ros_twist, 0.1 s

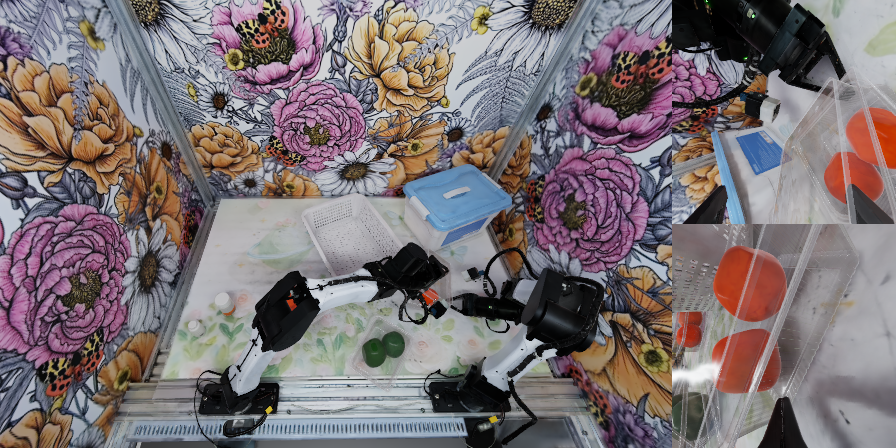R 258 -310 29, 38 76 -53, 22 -63 -74, 0. L 278 -239 148, 27 -81 -52, -16 49 -86, 84. Camera -133 58 886, 64 -1 -77, -1 -100 1

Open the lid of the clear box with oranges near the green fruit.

right_twist: {linear: {x: -0.030, y: -0.131, z: 0.013}, angular: {x: 0.01, y: -0.01, z: -0.03}}
right_gripper: {position: 0.000}
left_twist: {linear: {x: -0.020, y: -0.076, z: 0.089}, angular: {x: -0.07, y: -0.02, z: -0.03}}
left_gripper: {position: 0.083}
